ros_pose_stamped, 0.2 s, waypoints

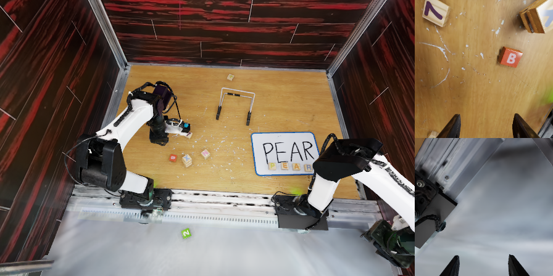R -130 -440 174, 0 0 -100, -75 -67 0, 50. L 220 253 120, 1 1 -100, -99 -11 -1, 49. Camera -173 49 889, 46 3 -89, 5 -100 0
right_pose: {position: {x: -0.1300, y: -0.4395, z: 0.1745}, orientation: {x: 0.913, y: -0.409, z: 0.000, w: 0.002}}
right_gripper: {position: 0.0495}
left_pose: {position: {x: 0.2202, y: 0.2530, z: 0.1198}, orientation: {x: -0.744, y: 0.668, z: 0.000, w: 0.007}}
left_gripper: {position: 0.0489}

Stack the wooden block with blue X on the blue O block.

right_pose: {position: {x: -0.1300, y: -0.4396, z: 0.1745}, orientation: {x: 0.913, y: -0.409, z: 0.000, w: 0.002}}
right_gripper: {position: 0.0504}
left_pose: {position: {x: 0.2255, y: 0.2564, z: 0.1217}, orientation: {x: -0.757, y: 0.653, z: -0.003, w: 0.004}}
left_gripper: {position: 0.0502}
